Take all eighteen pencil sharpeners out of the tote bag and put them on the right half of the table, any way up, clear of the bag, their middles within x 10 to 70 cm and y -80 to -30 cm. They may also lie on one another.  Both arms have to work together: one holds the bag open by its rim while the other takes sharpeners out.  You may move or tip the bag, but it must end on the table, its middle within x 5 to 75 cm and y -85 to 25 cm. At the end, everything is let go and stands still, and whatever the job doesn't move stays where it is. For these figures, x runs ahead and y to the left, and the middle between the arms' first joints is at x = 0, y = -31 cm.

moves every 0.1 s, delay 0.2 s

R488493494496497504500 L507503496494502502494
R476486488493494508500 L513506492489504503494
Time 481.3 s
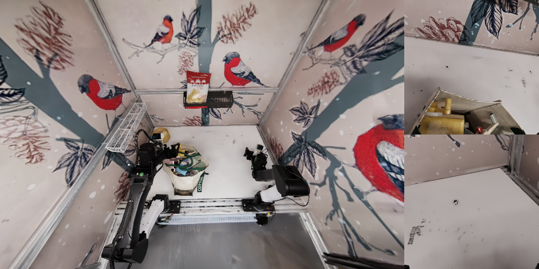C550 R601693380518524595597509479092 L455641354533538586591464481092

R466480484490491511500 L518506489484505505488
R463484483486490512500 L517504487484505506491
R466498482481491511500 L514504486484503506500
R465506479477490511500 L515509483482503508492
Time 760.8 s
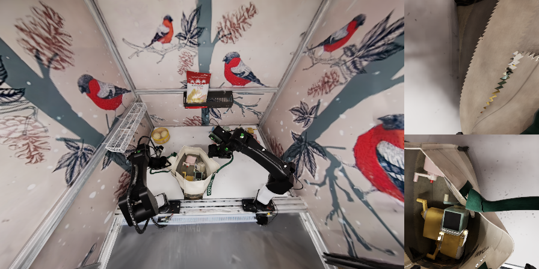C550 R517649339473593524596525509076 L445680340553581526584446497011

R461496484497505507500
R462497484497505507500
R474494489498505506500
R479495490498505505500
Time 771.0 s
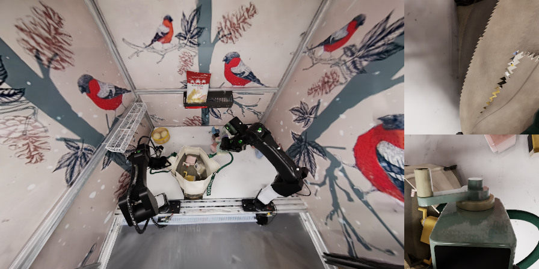C550 R534642348471591530595530504054 L445680340553581526584446497011

R545486517511505497490
R543486517511505496490
R541492517510504495490
R539498516508502495490
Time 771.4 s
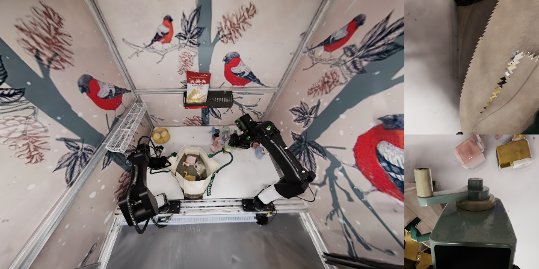C550 R548642354478591536597525497054 L445680340553581526584446497011

R538502515507502494490
R534506515507500494490
R529510514506498495490
R527512513505497495490
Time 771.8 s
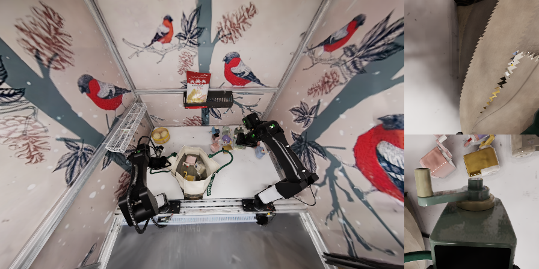C550 R561648359487593535598517492054 L445680340553581526584446497011

R525513514505497495490
R522515514504496496490
R521518514503496496490
R521520515503495497490
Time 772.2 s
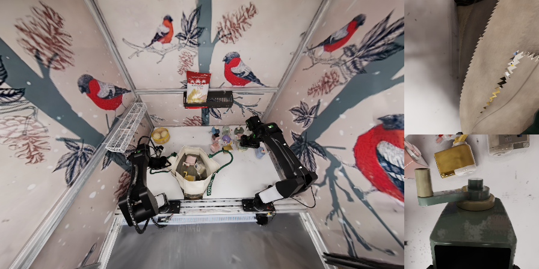C550 R571658362493595529599510491054 L445680340553581526584446497011

R520522516502495497490
R520525517500495497490
R519526518499494497490
R519526518499494498490
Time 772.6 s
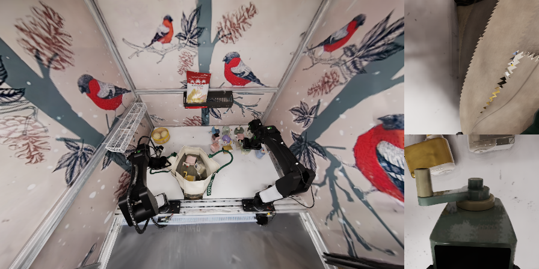C550 R579668365498597524600504492054 L445680340553581526584446497011

R519526516499494498490
R518527515500494499490
R517528515500494499490
R516529515499494499490
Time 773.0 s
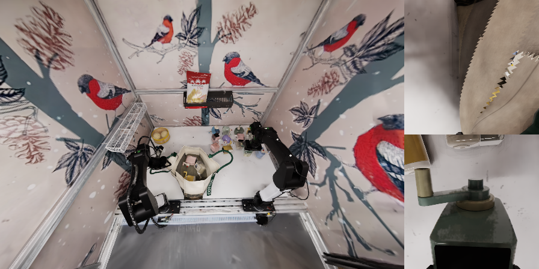C550 R587681368500599516600501495054 L445680340553581526584446497011

R511527514501494500490
R506524511503495500490
R502518508504496500490
R501512509505497500490
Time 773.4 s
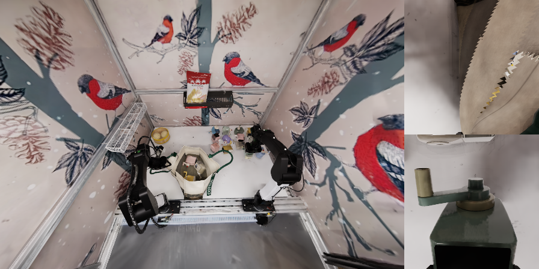C550 R592693370501600509600499499054 L445680340553581526584446497011

R501509511505498501490
R502506509504499501490
R501503508504499501490
R499502506504499500490
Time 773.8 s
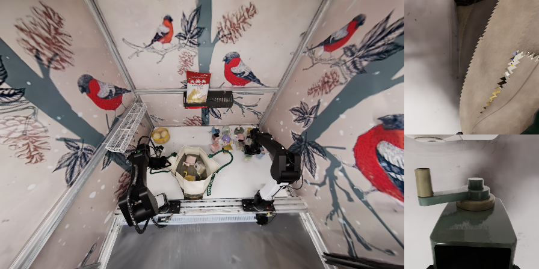C550 R593700371501600509600499502054 L445680340553581526584446497011

R498502505504499501490
R498502504503500501490
R498502504
R499501505503500500490
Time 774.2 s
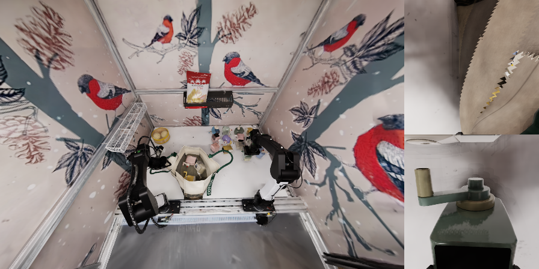C550 R593703371501599510600499502054 L445680340553581526584446497011

R499498504503500500490
R499498504503500500490
R499498504503500500490
R499498504503500501490
R499498504
R499498504
R499498504
R499498504
R499491502501500500520
R499484500500500500520
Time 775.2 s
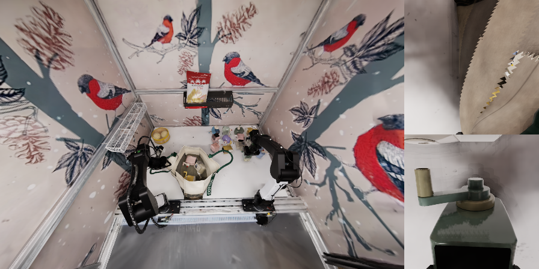C550 R593704371501599510600499502054 L445680340553581526584446497011

R499483501500500500518
R499482502
R499471499
R499459496
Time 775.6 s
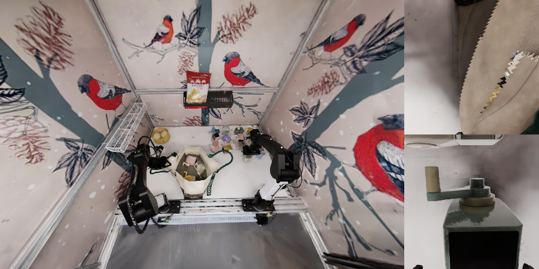C550 R594702372501599511600499502073 L445680340553581526584446497011

R494438494502498500500
R489424490505495500500
R480417482508491500500
R472415476511488500500
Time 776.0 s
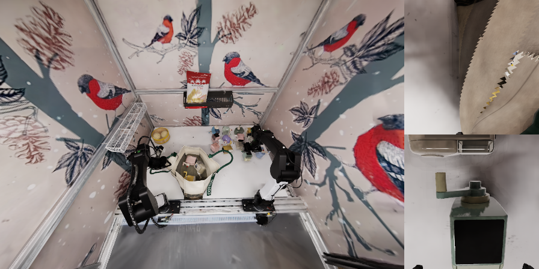C550 R593693374501599512600499502073 L445680340553581526584446497011

R467418473512485500500
R466422472512484500500
R461430471511481501500
R456436469510478501500
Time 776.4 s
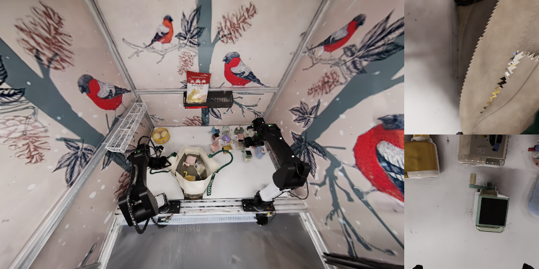C550 R585669371498597525599498514073 L445680340553581526584446497011

R457452467507478501500
R460464468505479501500
R463477469502480501500
R462482471502480501500
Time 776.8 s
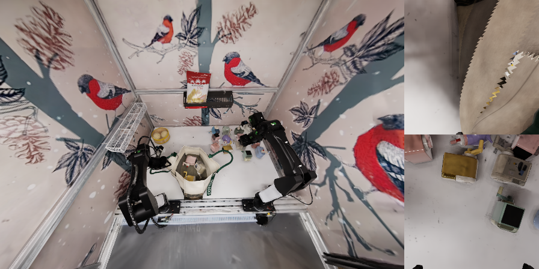C550 R570652365491594534593496536073 L445680340553581526584446497011

R461485472502479502506
R461487473502479502506
R461489474502479503505
R461490474502479503500
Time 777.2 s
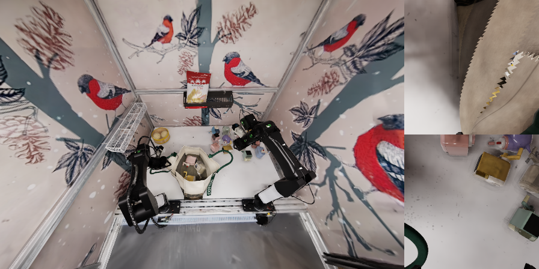C550 R557650358484594531583496556077 L445680340553581526584446497011

R461491475502479503500
R460492476501479503500
R459494478501480502500
R457494480501480502500
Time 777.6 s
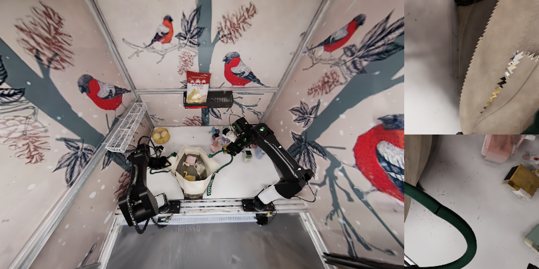C550 R545650351477594526568497573080 L445680340553581526584446497011

R457494480501480503506
R458492480501481504506
R460492481501482504500
R458491480502482504500
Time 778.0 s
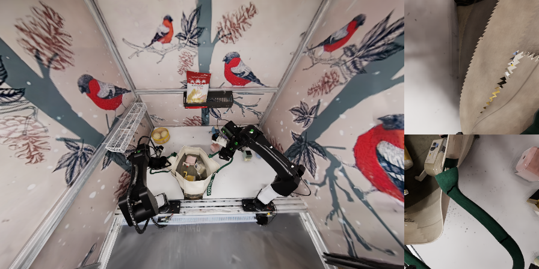C550 R533652345474594520553497584082 L445680340553581526584446497011

R457492480501482504500
R457492479501482504500
R458493480501483504505
R462493480500485503505
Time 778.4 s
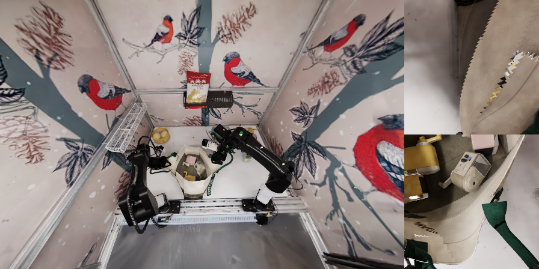C550 R518653339470594513534498594085 L445680340553581526584446497011

R467492481500487503500
R474492483500489503500
R486492486499492502500
R490492487499493501500
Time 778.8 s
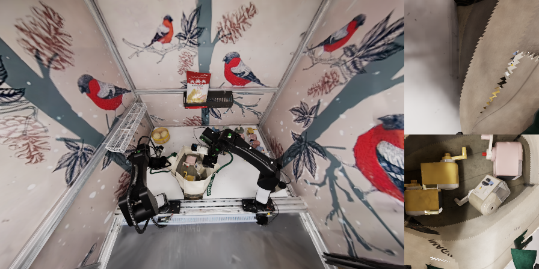C550 R505654334467594509520498598089 L445680340553581526584446497011

R490492488499494501500
R490493487499494501500
R492494487499495501500
R494493488499495501500
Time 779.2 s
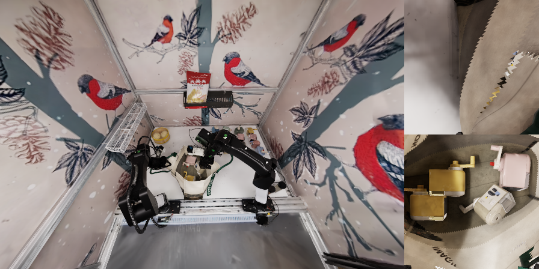C550 R500654333466594507514498599089 L445680340553581526584446497011

R494492489499496501500
R493492489499496502500
R494493488499496501500
R497493489499496501500
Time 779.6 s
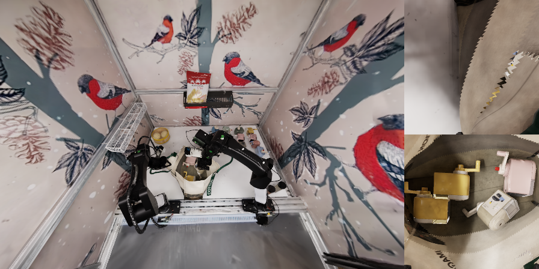C550 R497654331466594506511498599089 L445680340553581526584446497011

R498492491499497501500
R501492492
R501492493
R502493493
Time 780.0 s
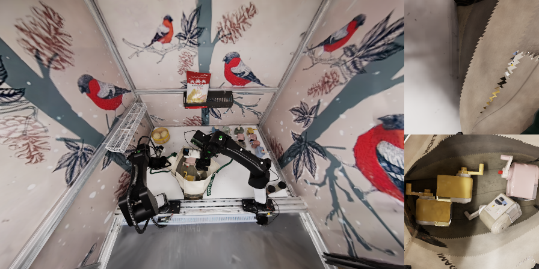C550 R495654330466594505509498600089 L445680340553581526584446497011

R501493493
R501494494
R501495495
R501497497
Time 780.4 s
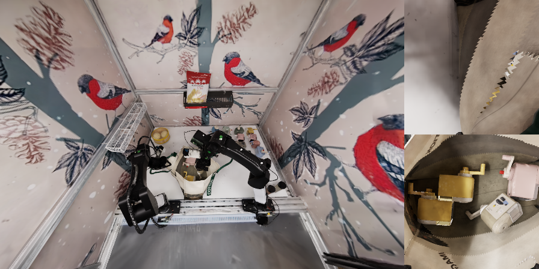C550 R496654329466594504508499600089 L445680340553581526584446497011

R501498499
R501498500
R501498500
R500498500
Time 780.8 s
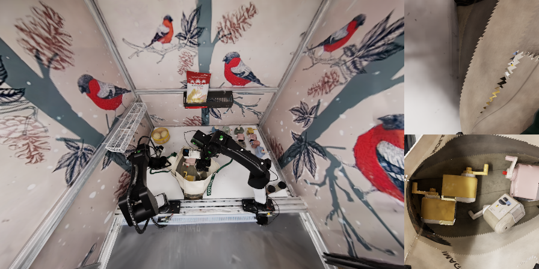C550 R496653328466594503507499600089 L445680340553581526584446497011

R500498500
R500498500
R500498500
R500498500
R500498500
R500498500
hold
R500498500
hold
R500498501
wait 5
R501512491499504498500
R500523482498507495500
R495536485498507495500
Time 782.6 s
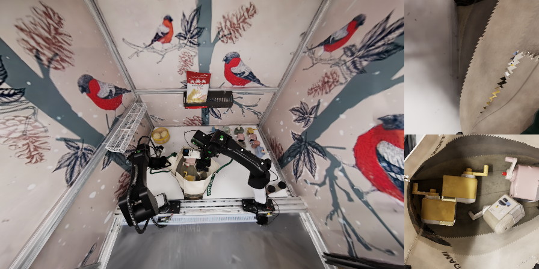C550 R496653328465594503507499600089 L445680340553581526584446497011

R487541496500506497500
R483543508501506499500
R480542516502505501500
R478539522503504503500
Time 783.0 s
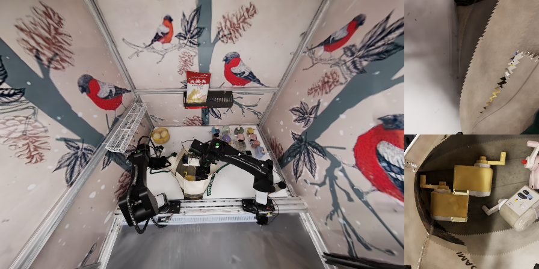C550 R496663322472596500510502600089 L445680340553581526584446497011

R477541526503503503500
R477547523502503501500
R478554519
R479559514
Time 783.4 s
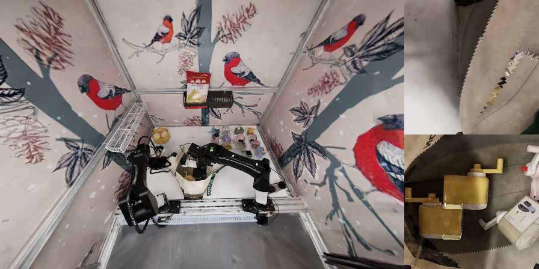C550 R491672325469595502512501599089 L445680340553581526584446497011

R481559508
R482558504
R483556501
R485552490
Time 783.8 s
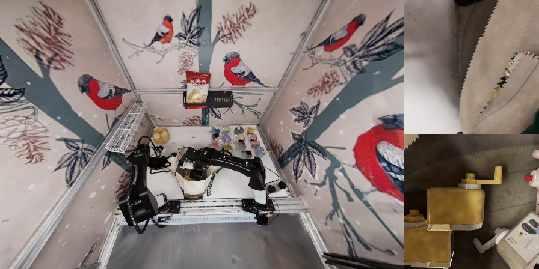C550 R486686328470595502513502599089 L445680340553581526584446497011

R487548481
R492537484
R494526492
R496518500501503500500
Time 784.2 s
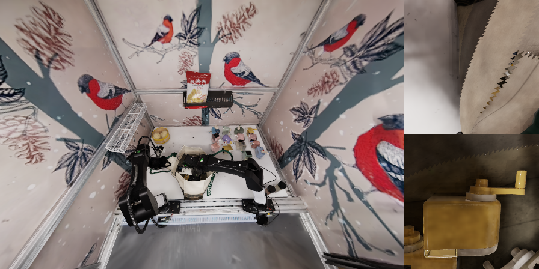C550 R483698323470595502512501599089 L445680340553581526584446497011

R496526503501503499500
R497535503501502497500
R496539503501502497500
R496540502500502496500
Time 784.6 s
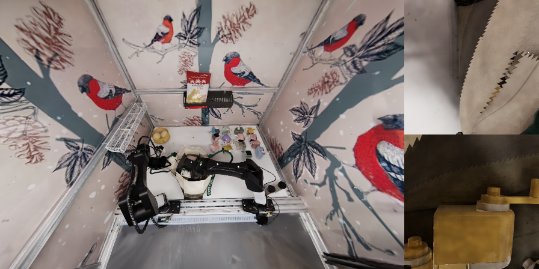C550 R480701322467594503513501599089 L445680340553581526584446497011

R499533501500501496500
R499529501500501497500
R500527501500501497500
R500529501500501496500
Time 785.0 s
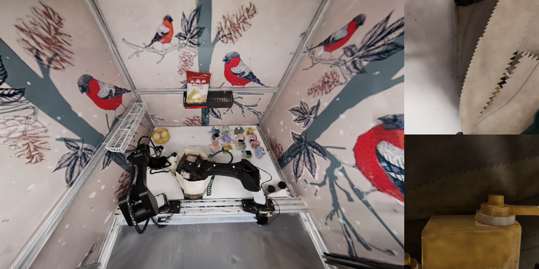C550 R479706322468595504513501599089 L445680340553581526584446497011

R501531500500501495500
R502531500500501495500
R501529500500501496500
R502526500500501497500
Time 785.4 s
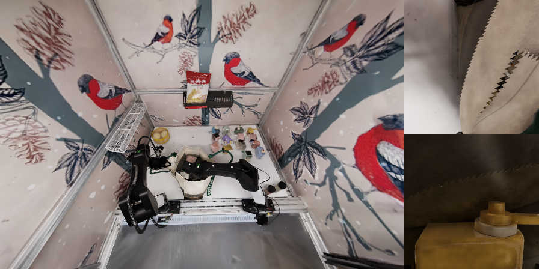C550 R477709322467594504513501599089 L445680340553581526584446497011

R503524500500501496500
R505523500500501496500
R505522500500501496500
R505522499500501496500
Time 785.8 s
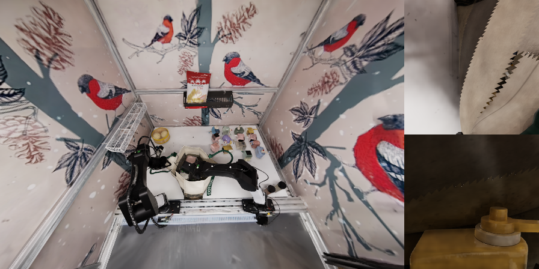C550 R477711323467594504513500599089 L445680340553581526584446497011

R506522499500501495460
R506519499499501495460
R504515499499501496460
R504515499499501496460
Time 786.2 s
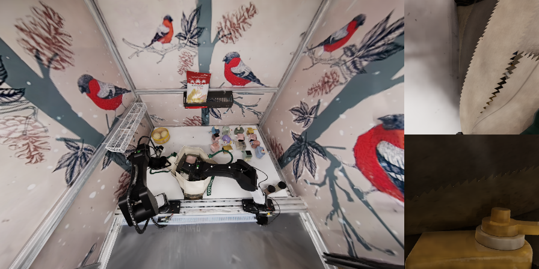C550 R477712323467594504513500599084 L445680340553581526584446497011

R504515499499501496460
R504514498499501496490
R504515499499501496490
R504515499499501496490
R504515498499501496490
R504514498499501496490
R504515499499501496490
R504514499499501497490
R504514499499501496490
R507500498499501496490
R509485498499501496490
R511465499499501497490
R511444500
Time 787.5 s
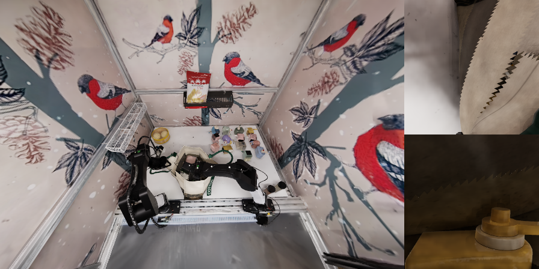C550 R477712323467594504513500599084 L445680340553581526584446497011

R510424502
R511408505501500501490
R512424504
R514423503501499503490
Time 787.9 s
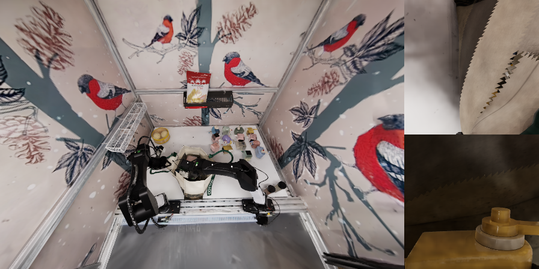C550 R477702323471596504514500599084 L446680340553581526584446497011

R510415502500499505490 L498502499
R505421503501500508490 L497503499
R509421503501499509490 L498502499
R521432500500499504490 L498503499
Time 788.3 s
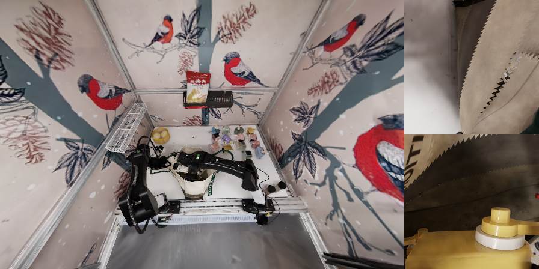C550 R478683325471595506515498599084 L446680340554580526583445497011

R529423503502499507490 L498502500
R531417505504500512490 L498502500
R547431506504501511490 L498502500
R560433507505503512490 L498502500
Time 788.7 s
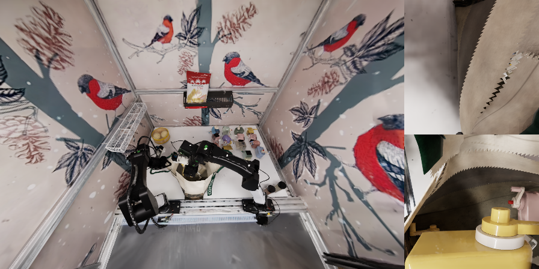C550 R480661327462592509515497599084 L446680340554580526583445497011

R548445504504502511490
R543457504504503509490
R537473504503503507490
R541484505502504504490
